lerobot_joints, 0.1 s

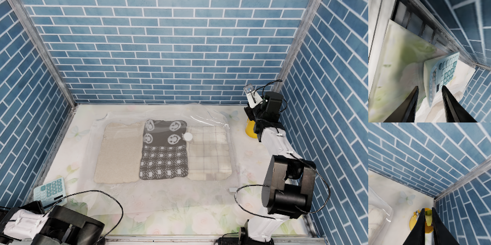R joints -11 96 70 7 -10 -36, 518 -381 268, 95 -2 -31, 15 -85 51, 12. L joints 77 48 18 -36 26 -47, 114 467 52, 51 26 -82, 72 39 57, 43. Camera -143 -75 885, 65 -1 -76, 0 -100 1
{"right_j1.pos": -10.7, "right_j2.pos": 95.7, "right_j3.pos": 70.0, "right_j4.pos": 7.2, "right_j5.pos": -9.6, "right_j6.pos": -36.0, "right_grip.pos": 14, "left_j1.pos": 76.6, "left_j2.pos": 48.4, "left_j3.pos": 18.4, "left_j4.pos": -35.8, "left_j5.pos": 25.5, "left_j6.pos": -47.4, "left_grip.pos": 48}

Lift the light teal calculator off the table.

{"right_j1.pos": -11.2, "right_j2.pos": 95.1, "right_j3.pos": 79.3, "right_j4.pos": -11.7, "right_j5.pos": -7.5, "right_j6.pos": -30.1, "right_grip.pos": 0, "left_j1.pos": 72.9, "left_j2.pos": 52.7, "left_j3.pos": 16.1, "left_j4.pos": -27.4, "left_j5.pos": 24.0, "left_j6.pos": -50.8, "left_grip.pos": 49}
